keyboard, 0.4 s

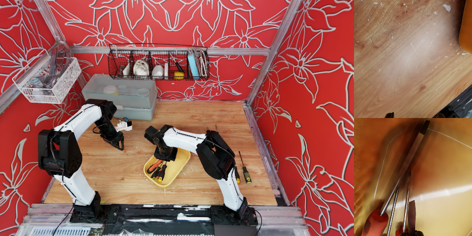R -43 800 412, 3 100 9, 97 0 -25, 5. L -277 715 432, 27 94 -22, 76 -34 -56, 35. Camera 850, 1 75 66, 100 -1 0

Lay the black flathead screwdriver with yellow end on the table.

R> d4 r43 w4 x5 L> x1
